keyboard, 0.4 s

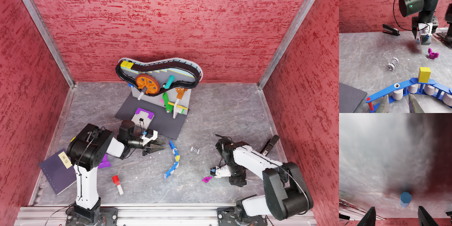R 346 929 287, 43 90 -11, 18 3 98, 52. L -6 886 427, 99 16 -4, -4 -2 -100, 26. Camera 962, 2 82 57, 100 -3 0

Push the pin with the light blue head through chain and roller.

R> d4 f9 s1 L> x1
